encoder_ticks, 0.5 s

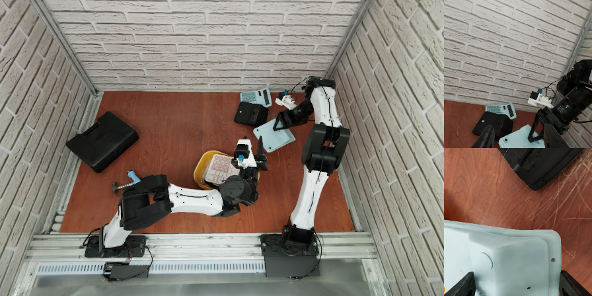R joints -11 130 122 -84 -26 -39, 438 -316 125, 4 44 -90, 46 -81 -37, 77. L joints -76 123 79 70 -64 6, 269 -161 287, 97 -16 18, -21 -93 30, 45. Camera -122 -48 911, 50 -2 -86, -1 -100 2
1920,3526,3431,1092,1754,1604,77,1182,3446,2947,2843,1315,2115,45

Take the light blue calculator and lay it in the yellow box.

1968,3258,3218,1280,1462,2308,60,1186,3455,2962,2829,1322,2111,44
